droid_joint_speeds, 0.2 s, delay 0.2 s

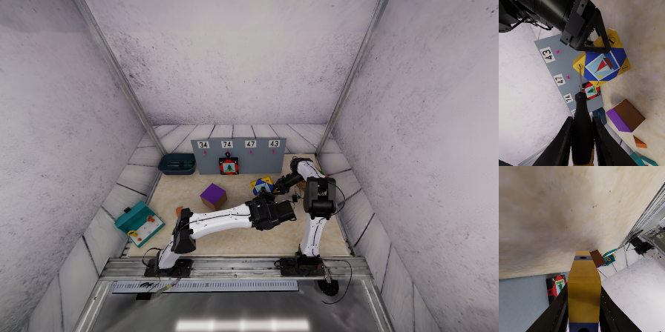R joints -1 116 89 -76 -47 113, 345 -196 124, -12 73 -68, -84 30 46, 30. L joints -77 124 122 -68 -61 39, 249 -123 255, 89 2 -45, -44 26 -86, 25. Camera -142 -67 893, 66 0 -75, 0 -100 0

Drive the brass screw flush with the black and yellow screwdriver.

[0.00, 0.01, 0.01, -0.02, 0.01, 0.00, 1.00, 0.02, 0.05, 0.26, -0.29, 0.21, -0.65, 1.00]
